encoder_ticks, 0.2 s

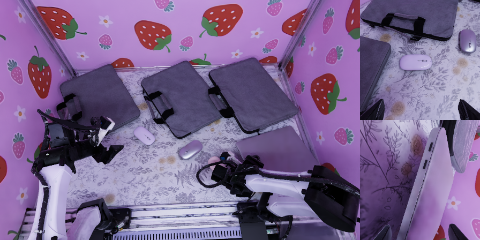R joints 57 72 22 -49 54 11, 176 -285 56, 61 -52 -59, 45 -38 81, 63. L joints 12 55 47 -50 40 46, 245 246 193, 52 -55 -65, -72 -70 1, 83. Camera -89 5 910, 49 -1 -87, -4 -100 -2
2695,2863,2297,1486,2662,2178,63,2181,2677,2581,1478,2499,2571,83

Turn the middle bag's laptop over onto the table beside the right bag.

2817,2925,2340,1392,2514,2365,64,2181,2677,2581,1478,2499,2571,84
